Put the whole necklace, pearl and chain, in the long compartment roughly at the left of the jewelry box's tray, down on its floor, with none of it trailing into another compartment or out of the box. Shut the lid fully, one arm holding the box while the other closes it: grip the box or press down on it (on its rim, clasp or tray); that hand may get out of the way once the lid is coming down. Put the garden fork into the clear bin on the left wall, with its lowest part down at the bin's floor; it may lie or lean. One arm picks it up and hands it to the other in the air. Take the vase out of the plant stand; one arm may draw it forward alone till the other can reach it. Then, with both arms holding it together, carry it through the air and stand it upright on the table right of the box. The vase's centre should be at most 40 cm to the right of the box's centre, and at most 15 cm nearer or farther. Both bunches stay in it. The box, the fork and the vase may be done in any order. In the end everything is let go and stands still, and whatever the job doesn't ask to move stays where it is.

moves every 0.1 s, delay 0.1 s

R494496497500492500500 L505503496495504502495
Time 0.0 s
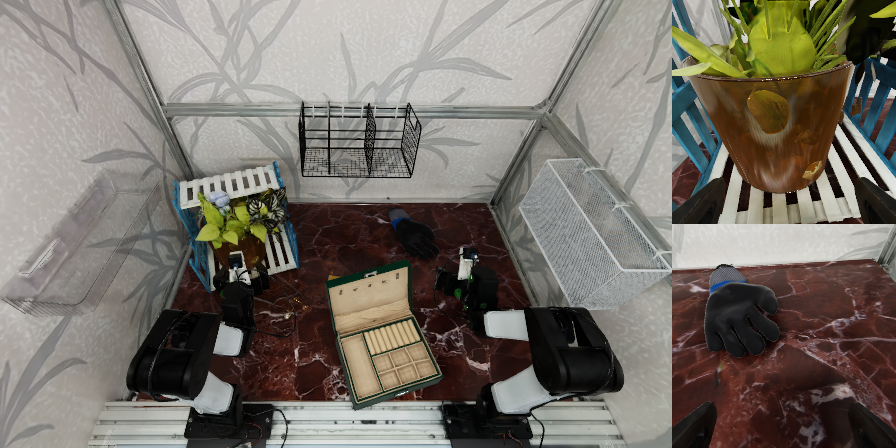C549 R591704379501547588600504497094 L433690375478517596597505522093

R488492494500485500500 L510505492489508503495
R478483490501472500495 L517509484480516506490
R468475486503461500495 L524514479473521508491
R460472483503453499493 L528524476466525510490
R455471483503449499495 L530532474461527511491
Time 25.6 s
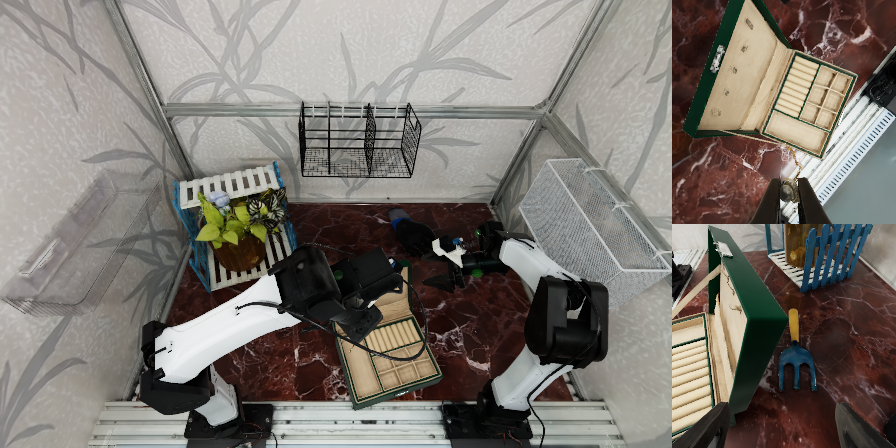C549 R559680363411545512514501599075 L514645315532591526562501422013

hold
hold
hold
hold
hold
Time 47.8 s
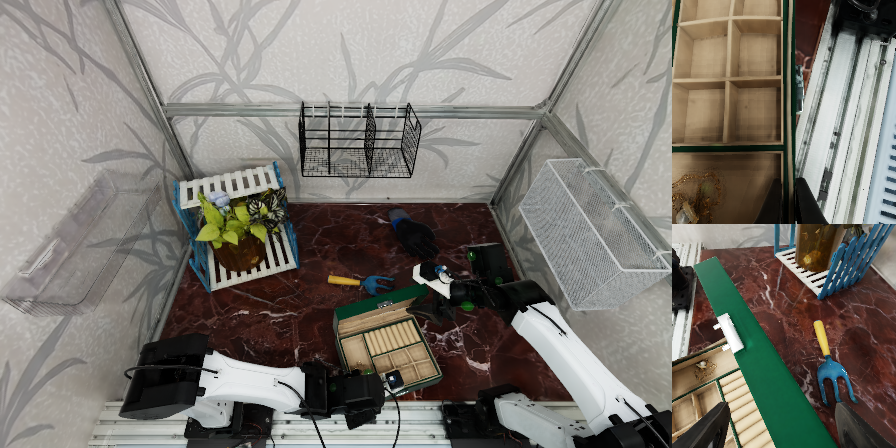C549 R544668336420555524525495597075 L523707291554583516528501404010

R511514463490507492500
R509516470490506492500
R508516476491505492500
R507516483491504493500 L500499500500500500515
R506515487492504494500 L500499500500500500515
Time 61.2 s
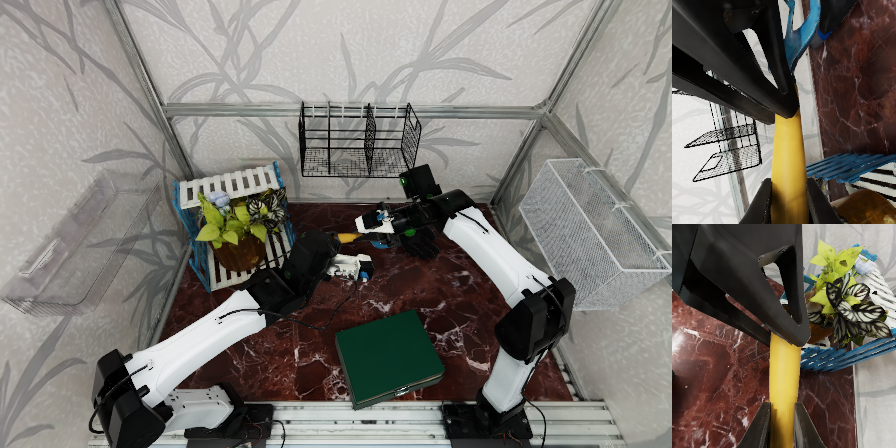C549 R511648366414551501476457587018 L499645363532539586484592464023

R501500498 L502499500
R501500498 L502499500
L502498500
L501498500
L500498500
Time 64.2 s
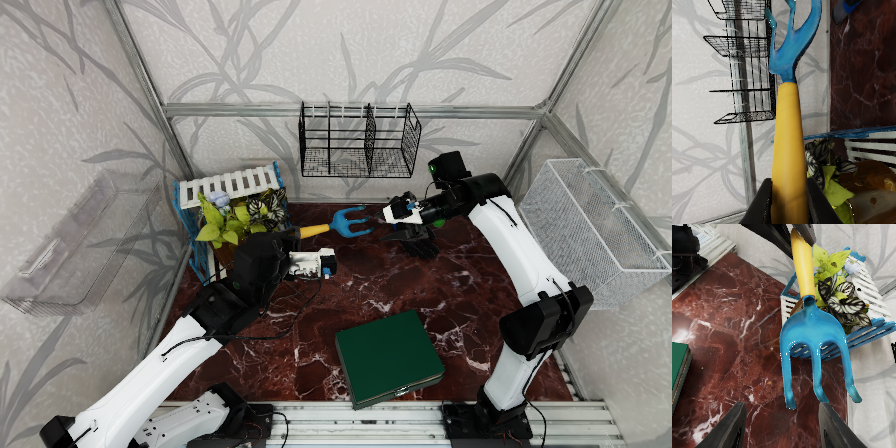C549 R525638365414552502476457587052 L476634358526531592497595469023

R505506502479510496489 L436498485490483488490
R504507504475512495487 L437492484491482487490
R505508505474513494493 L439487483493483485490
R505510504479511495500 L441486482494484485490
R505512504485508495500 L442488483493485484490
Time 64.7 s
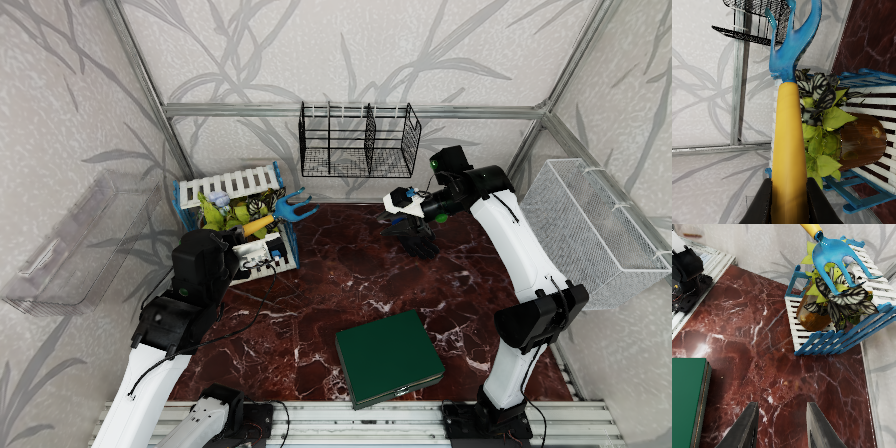C549 R526636364415553500484475595035 L447628354503534594522592467022

R504512504490506496500 L446489483493487484490
R504511506493504496500 L450489485493488483490
R503511507495503497500 L453491487493489482490
R503510507496503497500 L453495490493490481490
R503510506497503497500 L452499490493490480490
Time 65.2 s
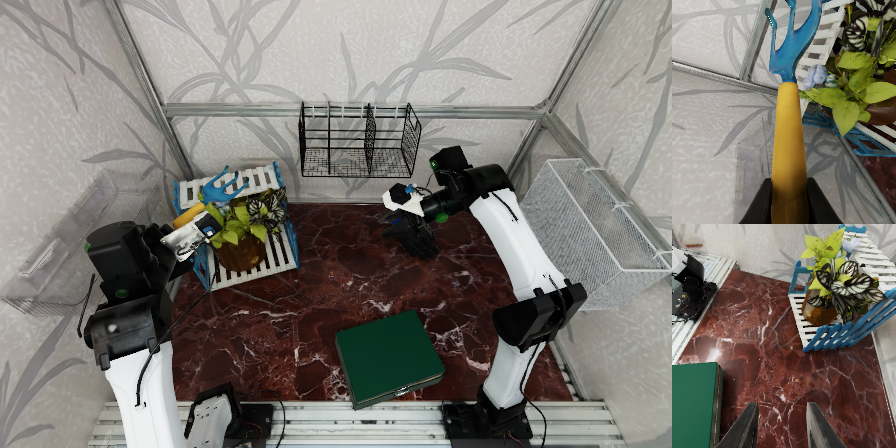C549 R526637364416554499488484598035 L418617348479535591546586477022

R502507504498502498500 L452500490494490479490
R501504502 L453502490495489479490
R500503501 L452506490496488479490
R500502501 L450511489496487479490
L449512489497485479490
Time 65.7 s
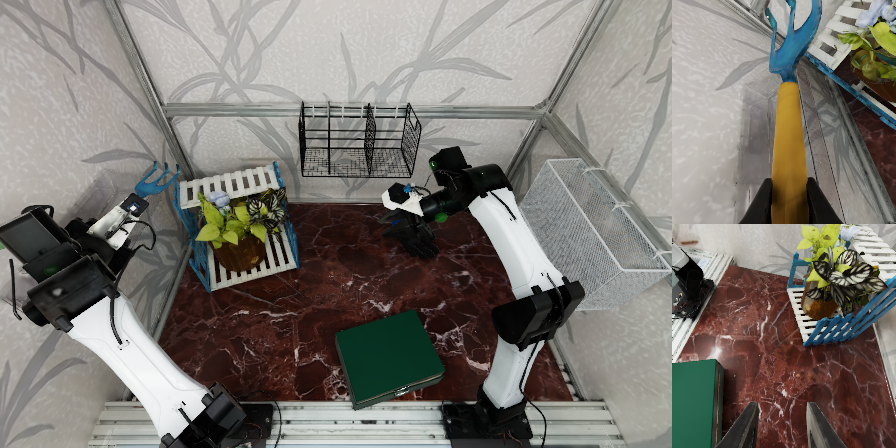C549 R527638365417556499490486598035 L390615345466546582567573487022

L459512492498488482490
L470513494498491484490
L488511496499496488490
L500506497500499492490
L507505499500501494490
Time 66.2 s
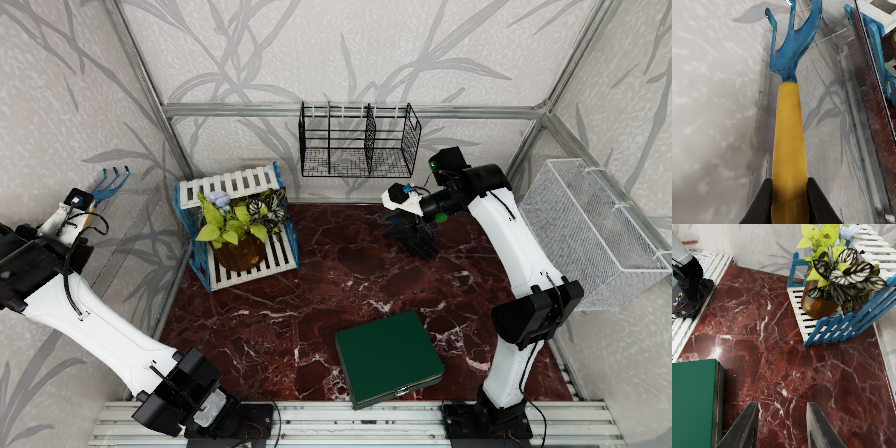C549 R527638365417556499490486598035 L373618342460553575578562498022

L508504499500502494490
L507504499500502495490
L507504499500502495490
L505503500500501496490
L504502500
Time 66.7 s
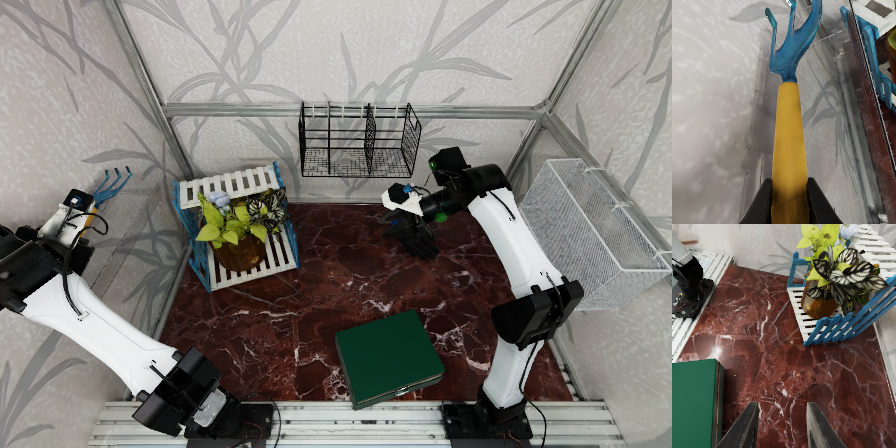C549 R527639365417556499490486599035 L374619342462554575580560498022

L502501500
hold
hold
hold
hold
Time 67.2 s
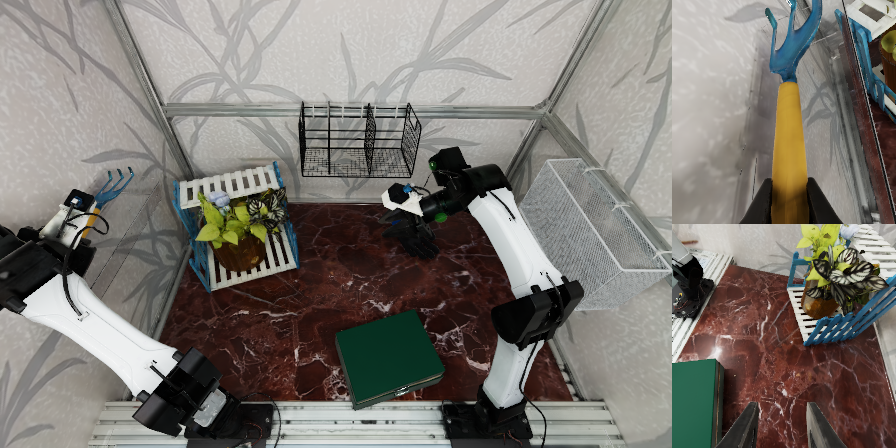C549 R527639365417556499490486599035 L375619342464555575581558497022

L496503500496500500490
L494506500493500501490
L493514500487500501490
L493524498483500501490
L496528498483500502490
L497529496485500502490
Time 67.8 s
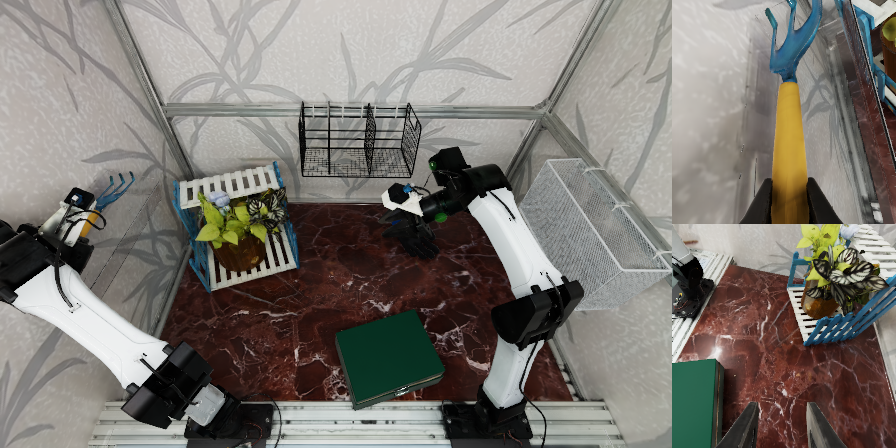C549 R527639365417556499490486599035 L373621343464561571582557492022

L498525496489499502490
L498525496492499502490
L499517496495500502490
L500507497497500504490
L500497498499500506514
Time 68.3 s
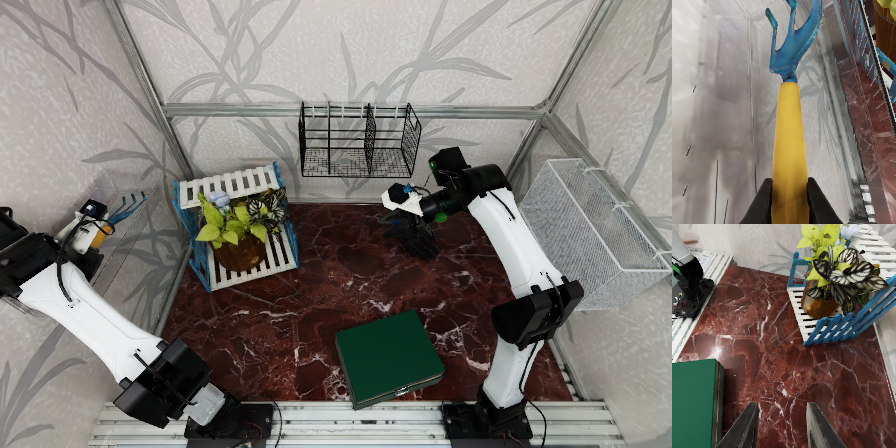C549 R527639365417556499490486598035 L372631342466569564584553487022

L500496498499500506508
L500497498499501505515
L500499498498500504506
L502493497498500503505
L503486496
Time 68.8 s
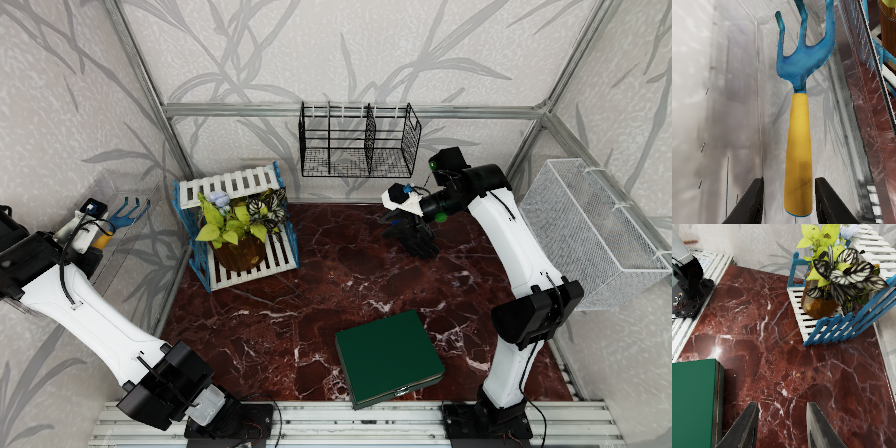C549 R527639365417556499490486598035 L372629342463567564581557487037

L510472493
L516464491
L532472490498500497500
L546484489498499494500
L550506490501492485500
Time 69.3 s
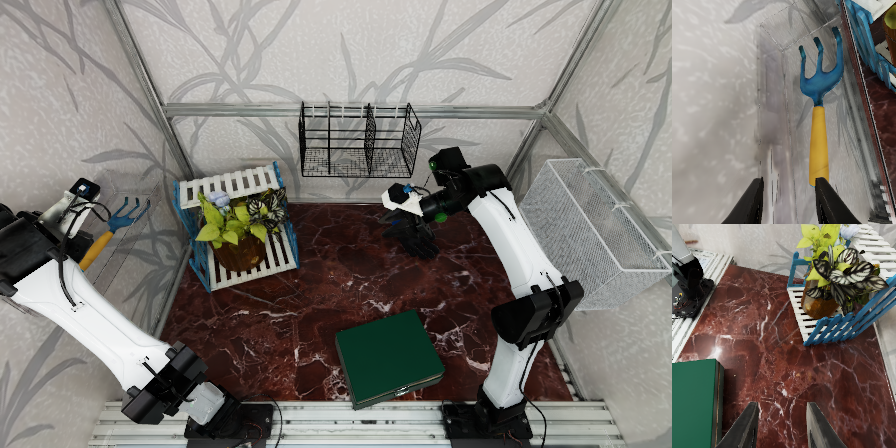C549 R527639365417556499490486598035 L378613341459561568576564489038

L547515491505484479500
L539525492510476472500
L531531497513471467500
L523533501515467465500
L520530506517466466500
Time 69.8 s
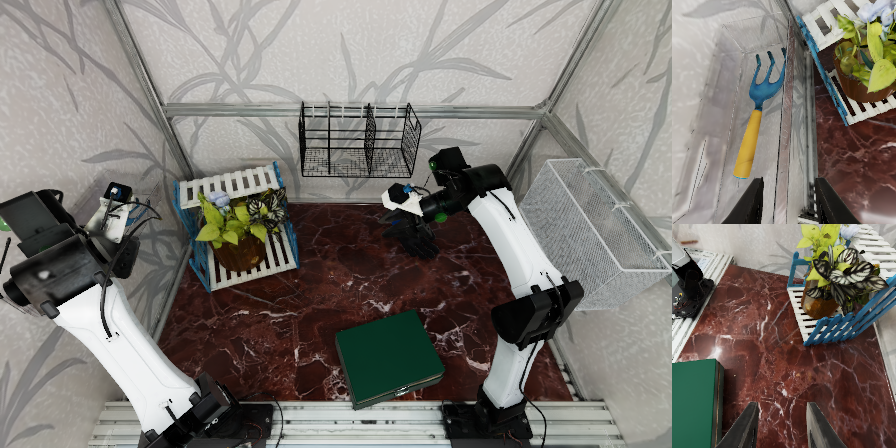C549 R527639365417556499490486598035 L398619339466566567591541506038

L518528508518464466500
L517528510519464467500
L515530514520463467500
L512533518519462467500
L509537525520462467500
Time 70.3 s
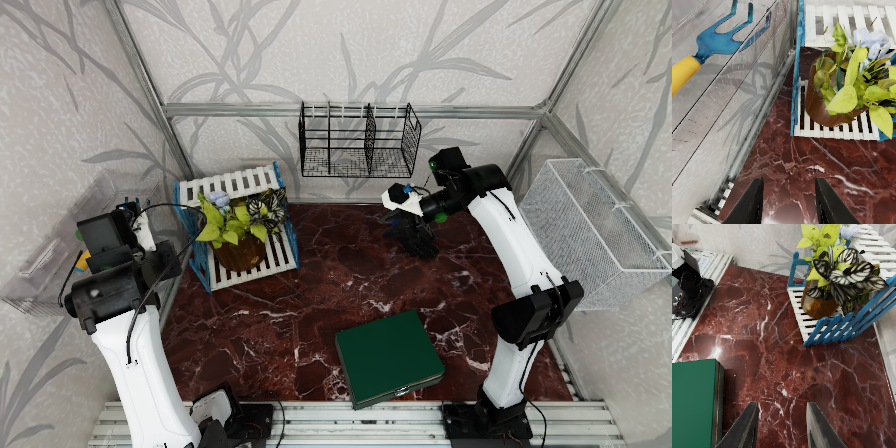C549 R527639365417556499490486598035 L411634342472568567591497541038

L506539530520461467500
L505542534521461468496
L504541537522461468500
L504540538523461468500
L504539539523462468500
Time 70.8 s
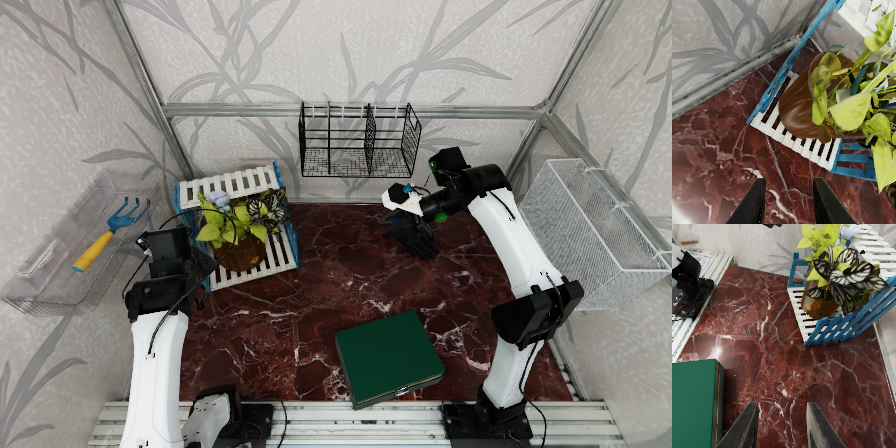C549 R527639365417556499490486598035 L419655352474569567559456568034

L499534541522465472500
L494530543519469475500
L482516544515476483500
L474505544512483490500
L473498537509489495500
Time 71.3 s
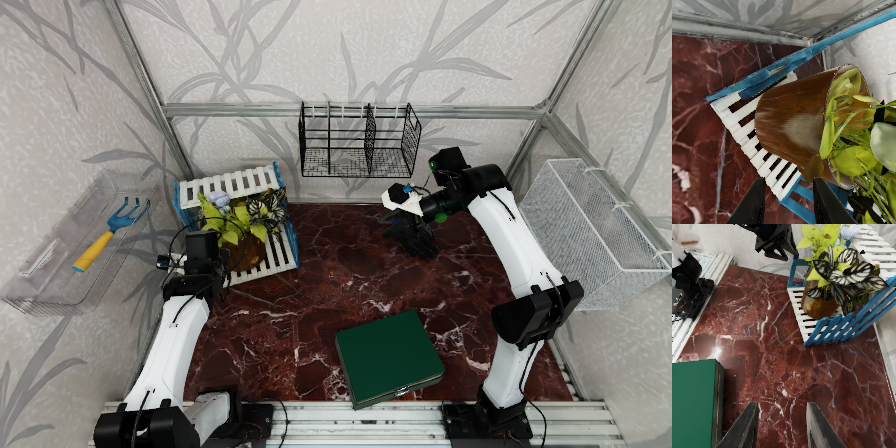C549 R527639365417556499490486598035 L420671366473567569517432572034

L475492530507493498500
L485487520506497500500
L491488513504498500500
L495493506
L495497504
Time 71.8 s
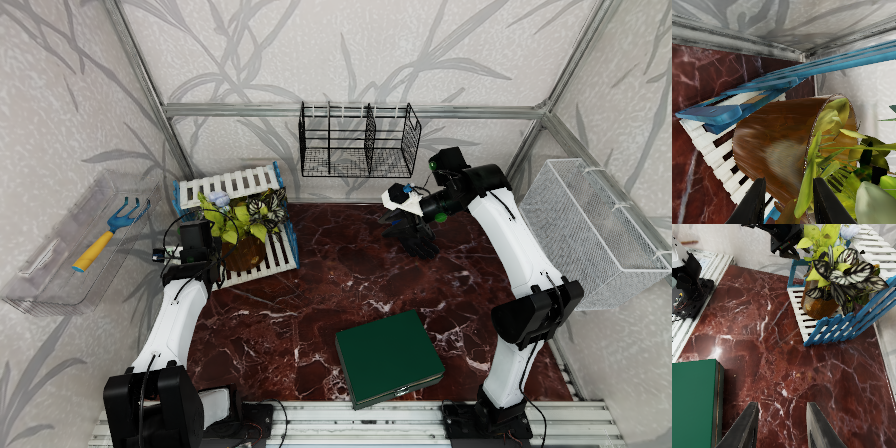C549 R527639365417556499490486598035 L414670375470563572510428568034

L495499503
L495499503
L495498502
L496498501
L497499500
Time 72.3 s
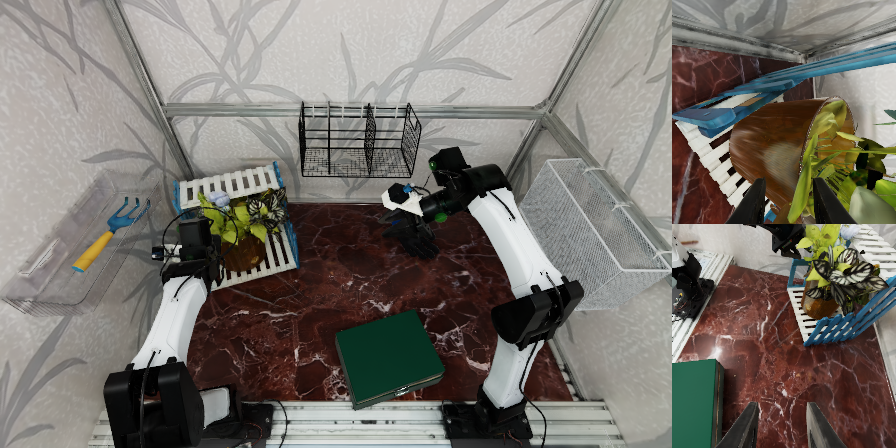C549 R527639365417556499490486598035 L414670376470563572509427568034

hold
hold
hold
hold
hold
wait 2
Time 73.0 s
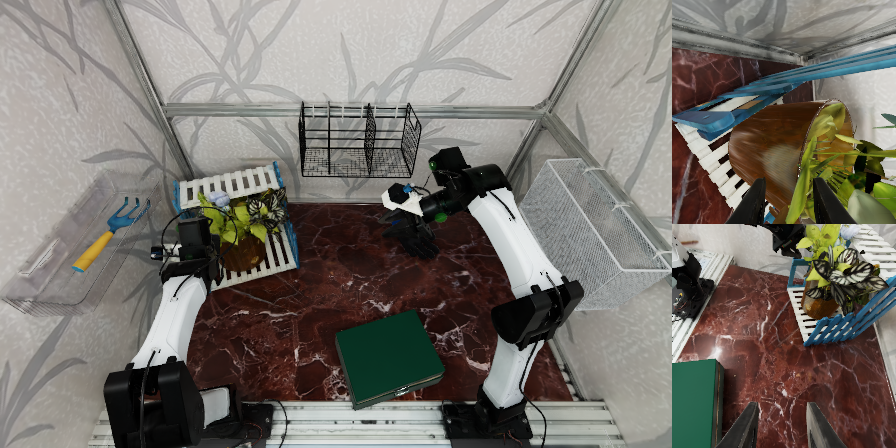C549 R527639365417556499490486598035 L413670376469563571509427568034

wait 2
L504500502501506500500
L507499505502512500500
L510499508503517500500
L515499510504521500500
L515502513503517500500
L514507514501513500500
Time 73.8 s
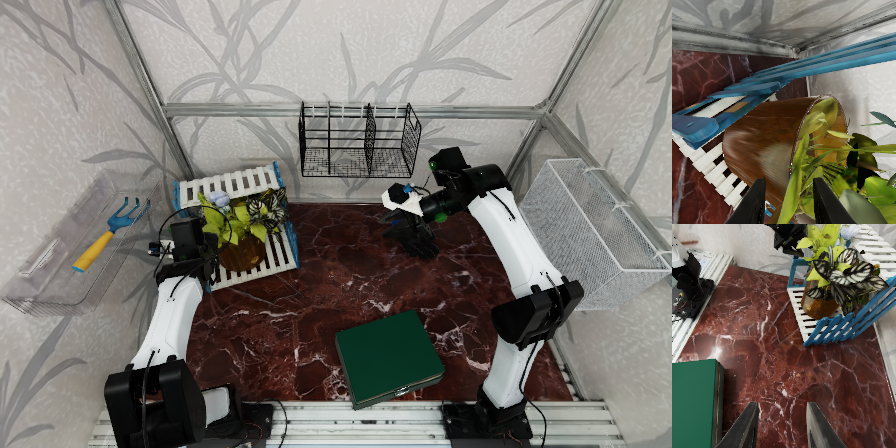C549 R527639365417556499490486598035 L413668377476561576515425565034

L511513514500509500500
L509514513500507500500
L507512511502506500500
L506513510502505500500
L506516508502505500500
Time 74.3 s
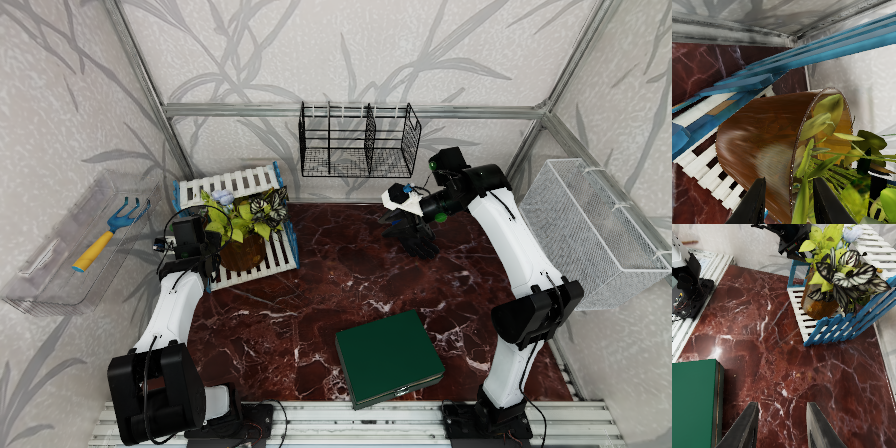C549 R527639365417556499490486598035 L414672382481561577518426564034

L507517506501505500500
L507514504501505500500
L507512504501505500500
L506512504501505500500
L506513503500504500500
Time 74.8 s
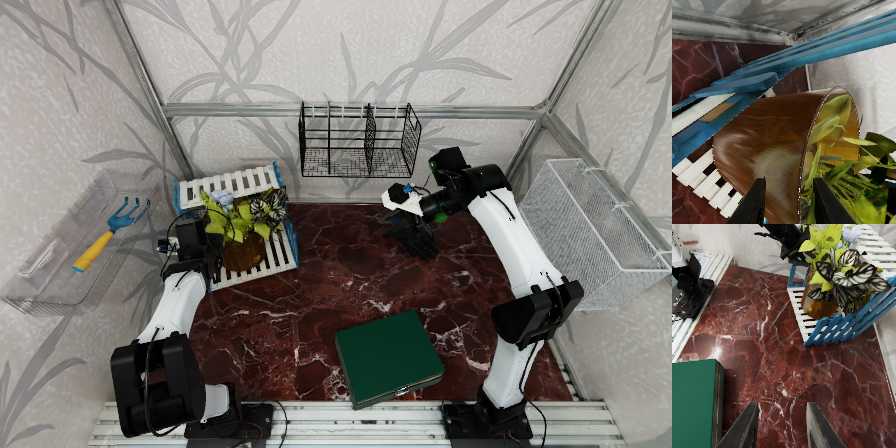C549 R527639365417556499490486598035 L414675383481561577519425563034

L507511503500504500490
L507510503500504500490
L507509503499504500487
L507510502498504500492
L507509501498504500488
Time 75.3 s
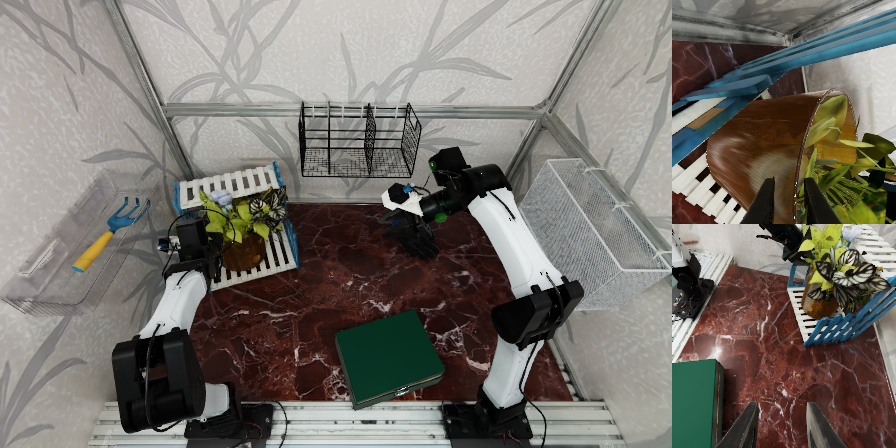C549 R527639365417556499490486598035 L413675385481559579519424562020

L508509501497504500492
L507509500497504500486
L507510499497503499488
L507510499497503499489
L507510499497503499489
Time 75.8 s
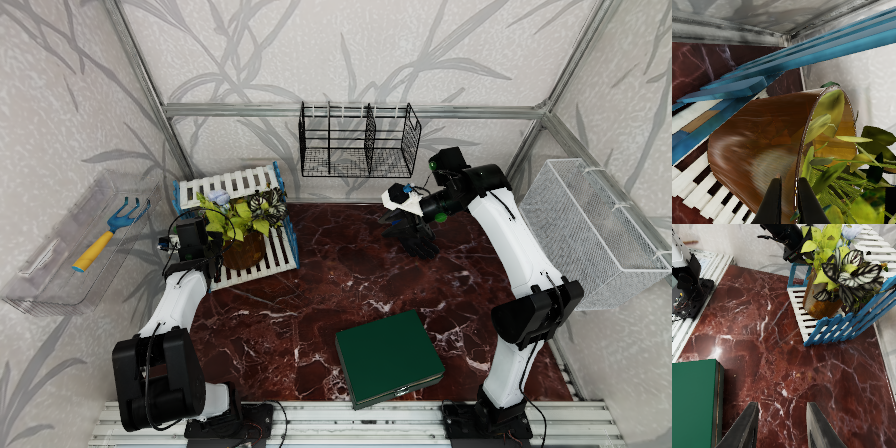C549 R527639365417556499490486598035 L413675386481558579520423561012

L507510499497503499490
L507510499497503499490
L507510499497503499490
L506510499497502499490
L505510498497502499490
L504509497497501499490
L504509497497501499490
L504509497497501499490
L504509497497501499490
L503509497497501499490
L503509497497501499490
L503509497497501499490
L504509497497501499490
L504509497497501499490
R497506501496507498500 L503499496497501499490
R494512503493513497500 L502489495497501499490
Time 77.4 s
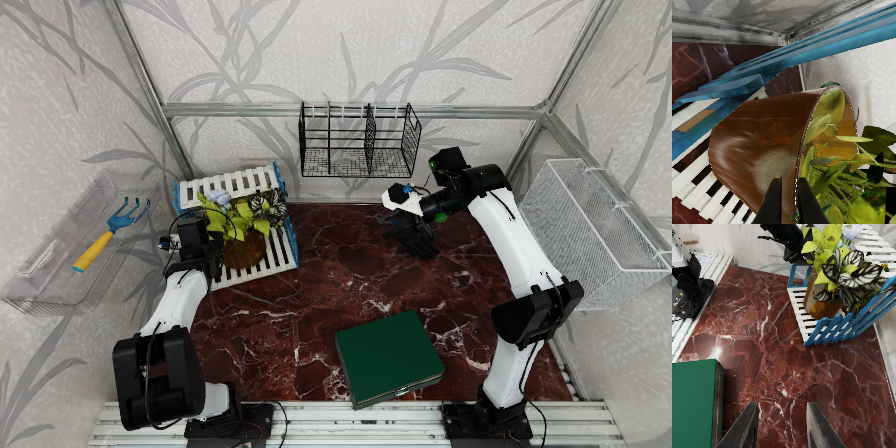C549 R527639365417556499490487599035 L414675386481558579521423561012

R490518506488525494500 L504484487497501499490
R486515509488534492500 L506479480
R484512513488540490500 L509477467
R485513519488545490500 L511476456
R487516524486548490500 L513476451504501499490
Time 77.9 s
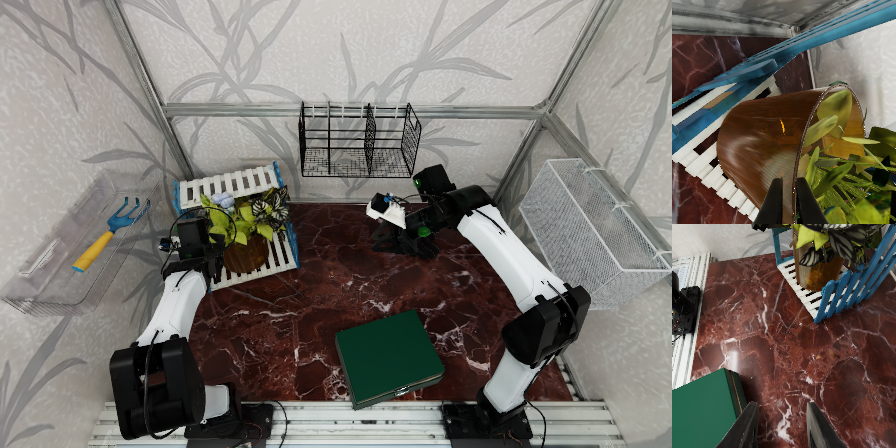C549 R522651364425566507518510598035 L416675380484564575522428566010

R489520525485550489500 L513475453506502500491
R490520525485550489500 L515475459508505500491
R490523525485550489500 L518475463509507500492
R492522525487544491500 L522474467509512500492
R495516524491537492500 L525473470510515500492
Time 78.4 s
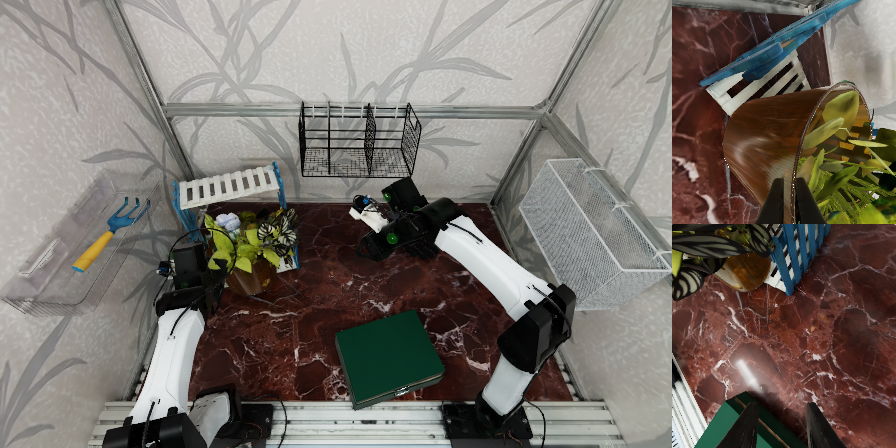C549 R516662366445581522565525572035 L424675361490567573525430567009

R501504518497526495500 L526474476510518500492
R503495514501517497500 L526475480511519500492
R503492511503510499500 L523476488511521501492
R501491510505507499500 L521476493510522501492
R499492509505505499500 L517476500510523502492
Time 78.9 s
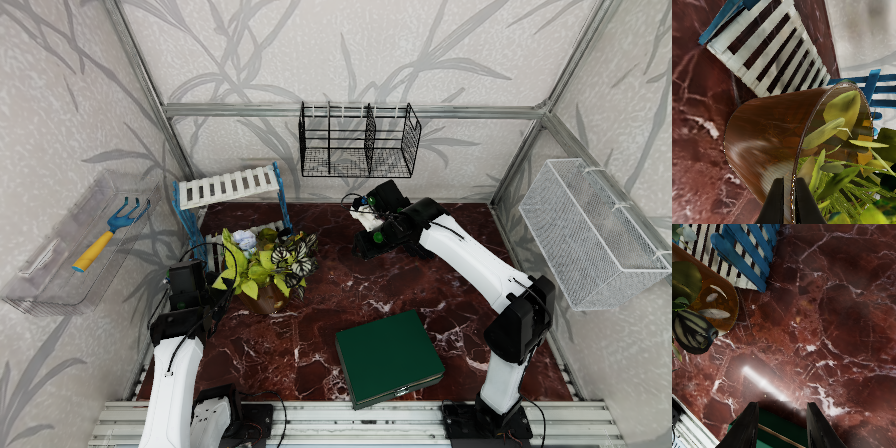C549 R515667369456586526582527551035 L433675350508568572539431561009

R499492509505504499500 L518477504510525502492
R498492507505502500500 L517475509510526502492
R498496506503501500500 L517469513513527502492
R499499504 L516463517516527502492
R498499503 L517464517516528502493
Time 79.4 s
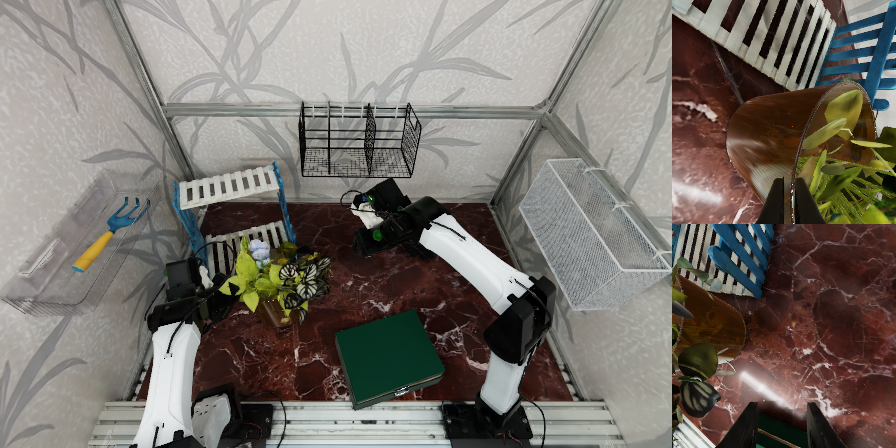C549 R516665371457586530584524549035 L440679349530573562554434552008

R498499502 L518466517516528502493
R498499501 L519467517516527502493
R498499501 L520467516516527502493
L522468516515527502493
L523470515515526501493
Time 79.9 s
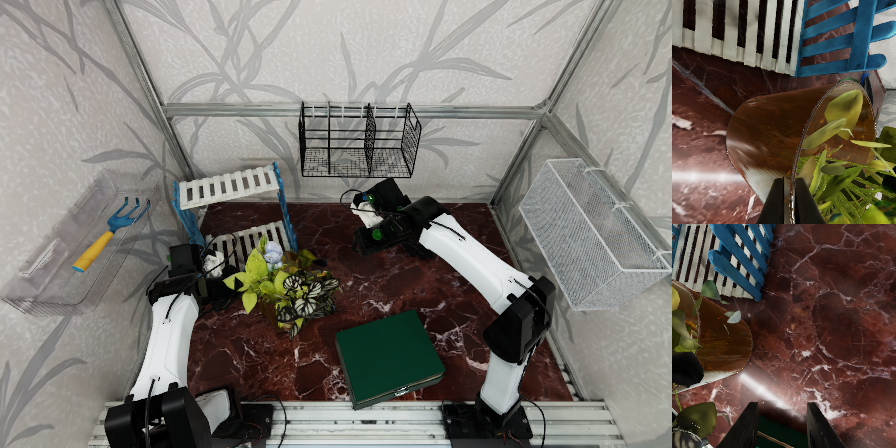C549 R515665372457585531584524549035 L446679353547573550568434532008

L522473514515525500493
L516481512514518499493
L510490510513511499493
L506495508512506499493
L503500507510503499493
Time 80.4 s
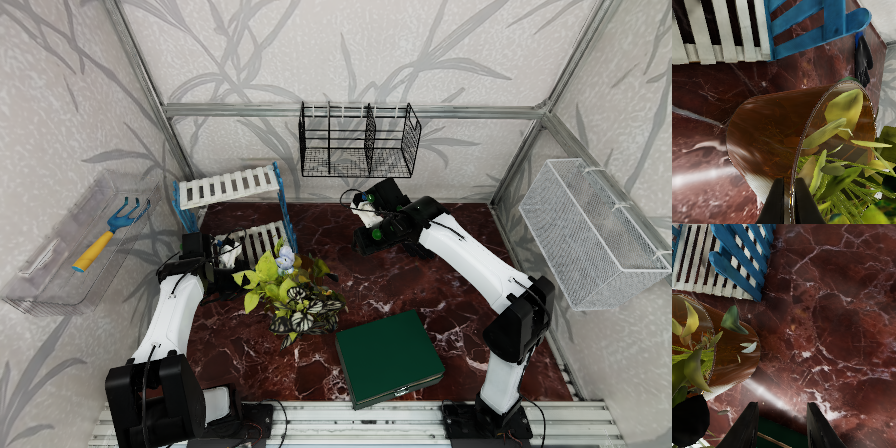C549 R515665372457585531584524549035 L452680355558571540574434511008

R494503499 L501498506508501499508
R487506499 L498497504506500500500
R477511498 L496498503505499501514
R470514498 L493499502504499502512
R466515498 L487490503504498502513
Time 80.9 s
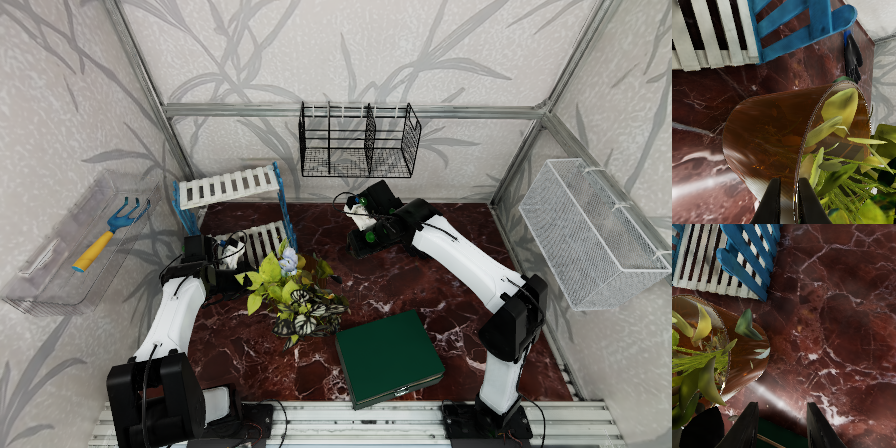C549 R510667371457585529583524551035 L454681356561567541572431506017

R466514499 L481479504505498503506
R467513500501503501500 L474471508507500503505
R468513501501503501500 L468464513510502504500
R474510502501503501500 L477465531518512507500
R480508503501503501500 L490470544523522509500
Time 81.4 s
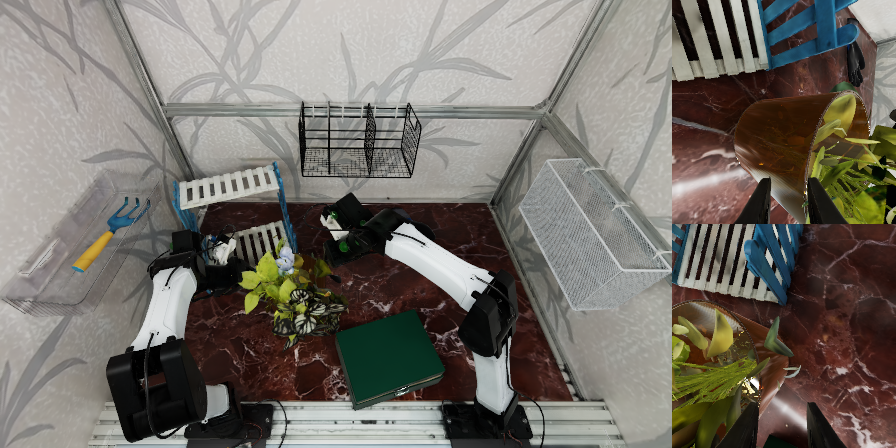C549 R496674369457585529582524552035 L447678358560568541573432505027

R490504503501503501500 L506478543529529511500
R497500504501503501500 L517482536533533512500
R500499504 L525485524536534512500
R501499503 L527485523539534512500
R501499503 L521484521536528510500
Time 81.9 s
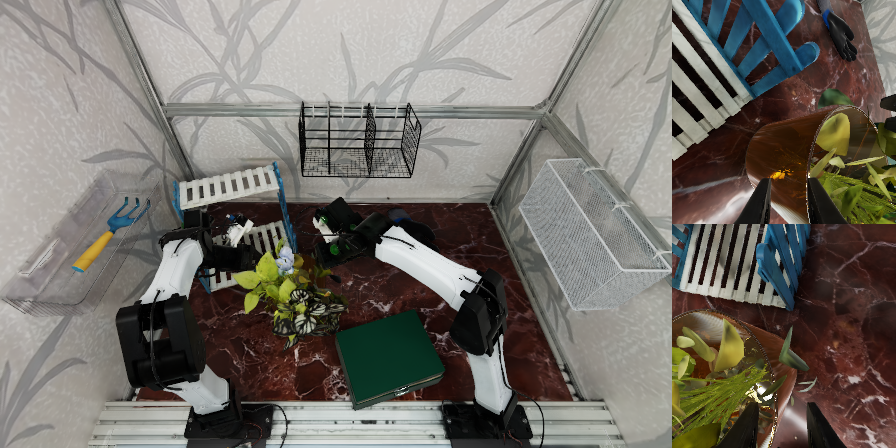C549 R491675369456585530583524551035 L453678370568566532573443463027

R501499502 L514483519531523509500
R501500502 L505481516524514506500
R501500502 L500480514518507503500
L497479512514503501500
L496480512512501501500
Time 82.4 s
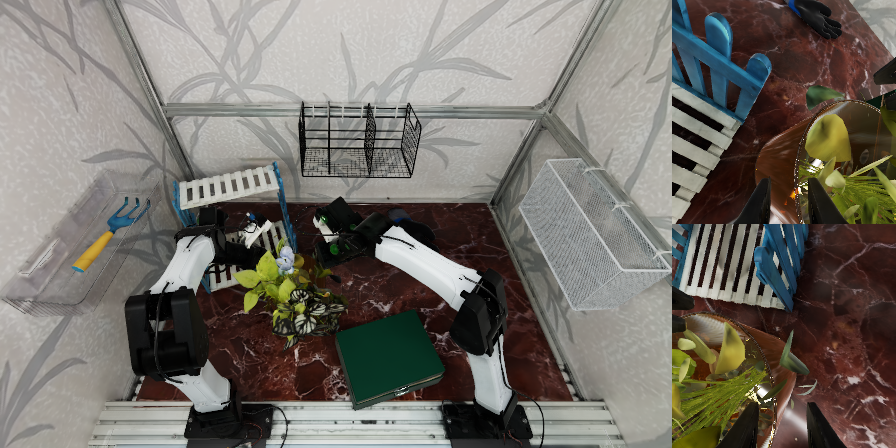C549 R491675369457585531583524550035 L459679372571564529564458436027

L496480511511500500500
L496480511510500500500
L496481509509500500500
L498484507507500500500
L498490503505499500500
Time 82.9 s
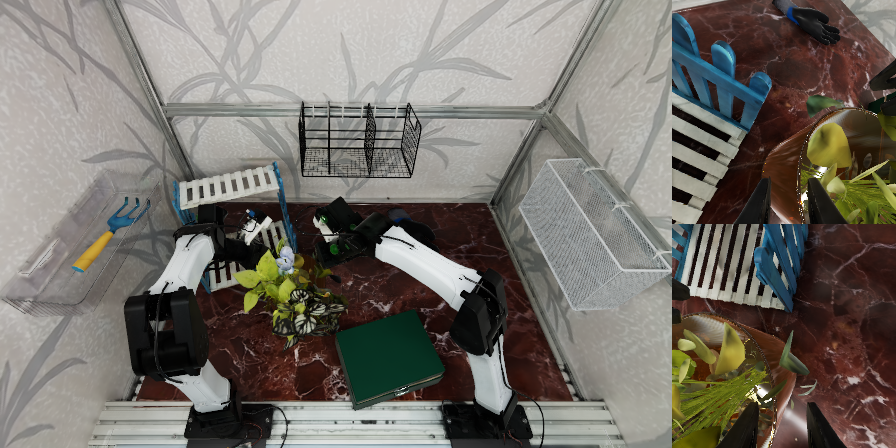C549 R491675369457585531583524550035 L459677374571562532563463432027

L498493500
L498495498
L499498498
L500502498
L500504498
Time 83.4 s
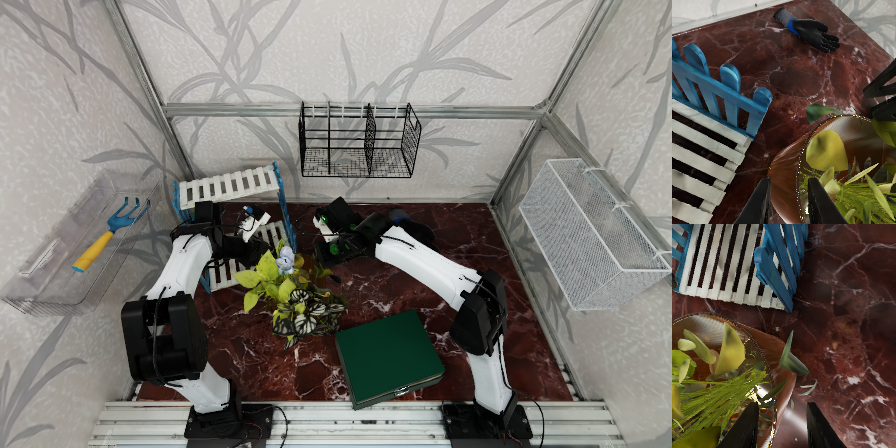C549 R491675369457585531583524550035 L458673375571561536563467430027

L500505498
L500505498
L500504498
L500502499
hold
hold
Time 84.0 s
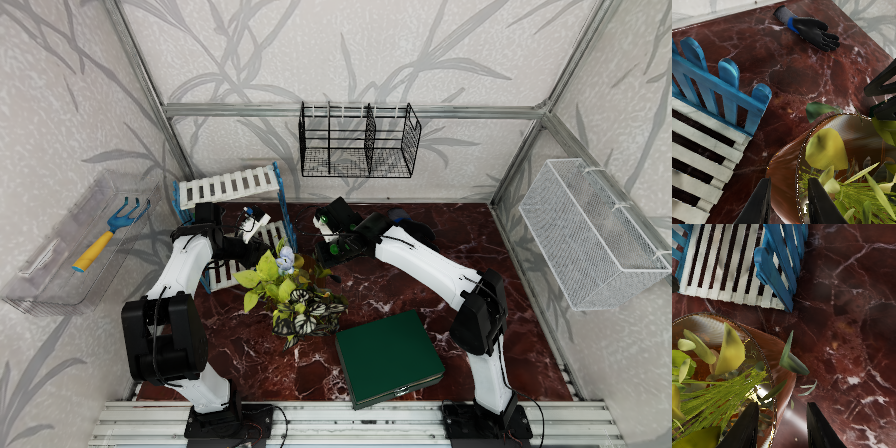C549 R491675369457585531583524550035 L458674375571561535563466431027

R499502498503500500500 L503504498502500501500
R498505496505500500500 L506508496504500501500
R498509496504500500500 L507509496504500501500
R498506494503500500500 L505507500504500501500
R497497497504500502500 L504505504504501502500
R499499496503500502500 L504507504503501502500
